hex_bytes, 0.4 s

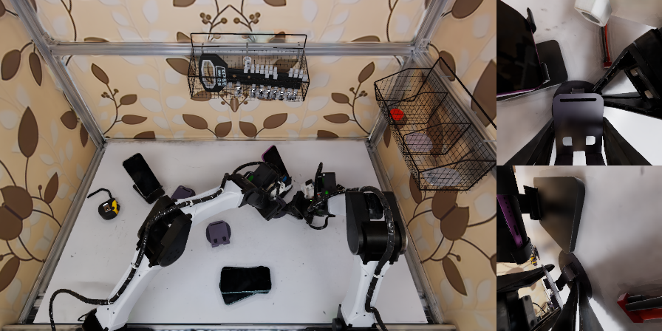R 126 871 515, -68 65 33, 60 76 -25, 0. L 78 857 515, 42 87 26, 56 -3 -83, 58. Camera 884, 0 78 63, 100 0 0

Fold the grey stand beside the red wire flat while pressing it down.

7FD7FD8038057FA7F8FFF82F7FC82B7FA6D7806883
